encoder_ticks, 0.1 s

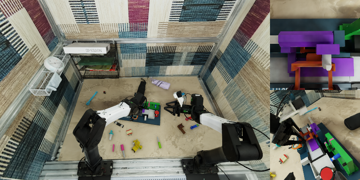R joints 2 83 35 16 -62 -5, 323 -144 155, 36 89 -26, 80 -44 -41, 52. L joints -41 101 69 -33 -13 -28, 337 63 81, 44 -10 -89, -18 -98 2, 45. Camera -109 69 863, 63 0 -78, -2 -100 -1
2070,2997,2449,2230,1345,1996,52,1577,3202,2837,1676,1903,1734,45

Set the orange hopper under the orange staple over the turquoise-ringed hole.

2070,2996,2449,2230,1345,1996,53,1578,3212,2830,1683,1894,1735,39
